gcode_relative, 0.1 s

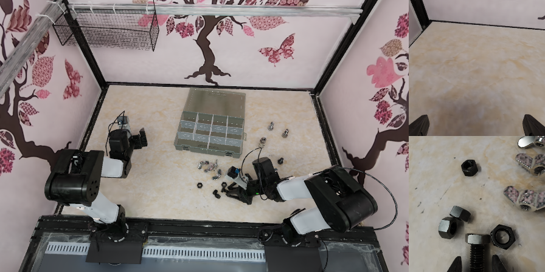R 161 -99 18, 9 76 -64, 93 -29 -22, 26. L 387 321 93, 91 10 -39, 12 -99 1, 88. Camera -161 0 897, 55 1 -83, 3 -100 0

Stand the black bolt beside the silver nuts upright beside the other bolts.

T1 G91 G1 X0.0 Y0.0 Z0.0 A0.0 B0.0 C0.0 S25.6
